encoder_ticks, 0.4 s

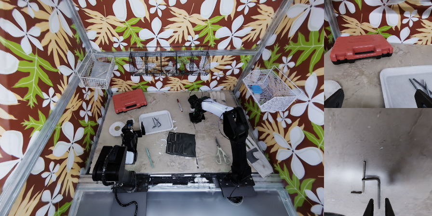R joints 22 126 98 -61 -1 18, 390 -141 33, 1 0 -100, 7 -100 0, 13. L joints -5 85 8 67 -6 -3, 345 290 125, 98 1 -18, 2 -100 3, 94. Camera -118 114 892, 61 -1 -79, -5 -100 -2
2301,3485,3167,1357,2037,2251,13,1997,3012,2139,2812,1977,2016,94

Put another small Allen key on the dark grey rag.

2303,3518,3163,1372,2040,2248,13,1997,3012,2139,2812,1977,2016,94
